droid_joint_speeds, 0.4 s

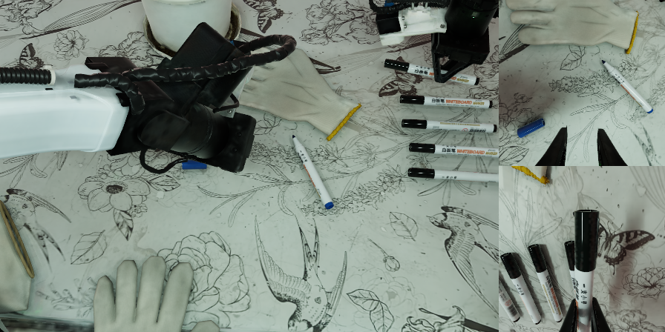R joints 6 139 127 -82 -3 -76, 450 -246 60, -9 5 -99, 99 -14 -10, 12. L joints -45 92 55 -23 -4 -26, 285 44 84, 40 -32 -86, -33 -92 19, 28. Camera -108 -5 703, 51 4 -86, 7 -100 0

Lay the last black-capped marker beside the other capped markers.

[-0.08, 0.09, 0.00, 0.25, 0.08, -0.30, 1.00, 0.09, 0.16, 0.24, -0.37, 0.04, 0.71, 0.70]
